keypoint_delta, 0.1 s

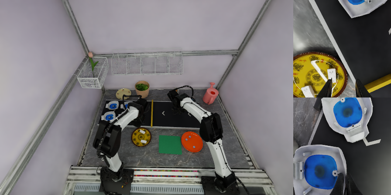R 261 810 563, 39 84 37, 36 23 -91, 6. L -83 802 431, -6 99 16, 48 -11 87, 34. Camera 894, -2 76 65, 100 3 0

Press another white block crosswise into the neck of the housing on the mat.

R495473463494500504491498516 L519525489518511464517498453
